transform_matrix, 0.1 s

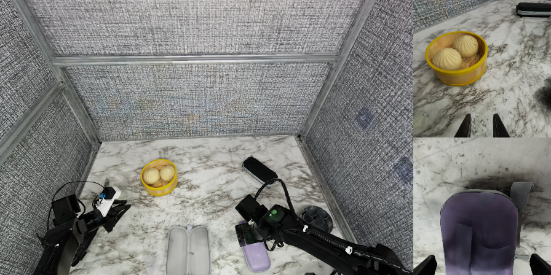R 199 -171 63, 21 2 -98, 16 -99 2, 92. L 297 295 142, 64 -63 -45, -70 -71 0, 21. Camera -64 19 864, 69 -4 -72, -5 -100 1
right matrix: 0.966 0.156 0.205 0.199 0.156 -0.988 0.016 -0.171 0.205 0.017 -0.979 0.063; gripper: 0.092
left matrix: 0.320 -0.701 0.638 0.297 -0.310 -0.713 -0.628 0.295 0.895 0.003 -0.445 0.142; gripper: 0.021

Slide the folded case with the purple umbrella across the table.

right matrix: 0.964 0.146 0.222 0.208 0.143 -0.989 0.031 -0.166 0.224 0.002 -0.975 0.046
left matrix: 0.319 -0.700 0.638 0.297 -0.311 -0.714 -0.628 0.295 0.895 0.002 -0.446 0.142; gripper: 0.022
